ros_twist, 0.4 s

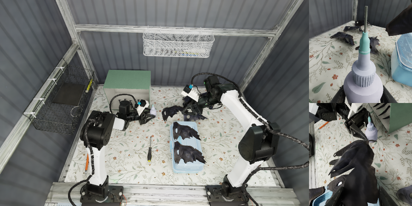R 358 -113 227, 6 75 -66, 88 -35 -32, 46. L 422 63 98, 29 -93 -21, -94 -32 12, 43. Camera -114 58 877, 62 -1 -78, -1 -100 1

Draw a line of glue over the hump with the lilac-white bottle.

right_twist: {linear: {x: 0.152, y: 0.014, z: -0.107}, angular: {x: 0.68, y: -0.30, z: 0.32}}
right_gripper: {position: 0.035}
left_twist: {linear: {x: -0.008, y: -0.002, z: -0.106}, angular: {x: 0.05, y: 0.06, z: -0.02}}
left_gripper: {position: 0.038}
